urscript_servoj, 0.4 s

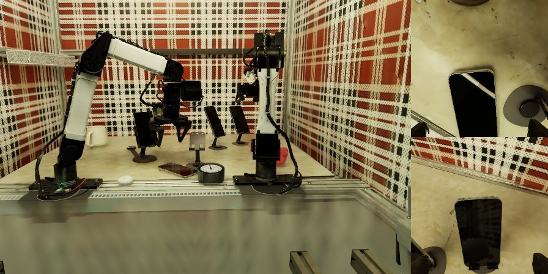R joints -12 99 80 -21 -29 -19, 489 -322 211, 75 33 -57, 38 -92 -4, 89. L joints -67 107 88 -72 -8 -107, 160 1 102, 10 9 -99, 66 -75 0, 89. Camera -896 -86 338, 98 -4 -21, -4 -100 -1
servoj([-0.2055, 1.7247, 1.3974, -0.3625, -0.5022, -0.3320]) # right
rq_move(2) # right
servoj([-1.1607, 1.8634, 1.5294, -1.2650, -0.1359, -1.8747]) # left
rq_move(2) # left

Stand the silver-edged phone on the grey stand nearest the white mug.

rq_move(1) # right
servoj([-1.1251, 1.8296, 1.3625, -1.0691, -0.0314, -1.8990]) # left
rq_move(0) # left
